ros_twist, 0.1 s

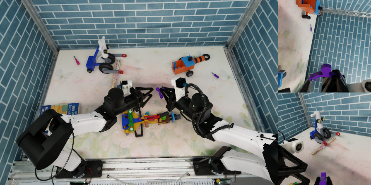R 293 -73 194, 74 66 -12, 64 -75 -16, 8. L 290 -18 175, 50 -85 -16, 19 -7 98, 37. Camera -100 31 833, 51 0 -86, -2 -100 -1

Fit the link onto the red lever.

right_twist: {linear: {x: -0.016, y: 0.028, z: 0.012}, angular: {x: -0.28, y: -0.33, z: 0.28}}
right_gripper: {position: 0.000}
left_twist: {linear: {x: -0.007, y: 0.009, z: 0.004}, angular: {x: 0.35, y: -0.57, z: -0.24}}
left_gripper: {position: 0.038}
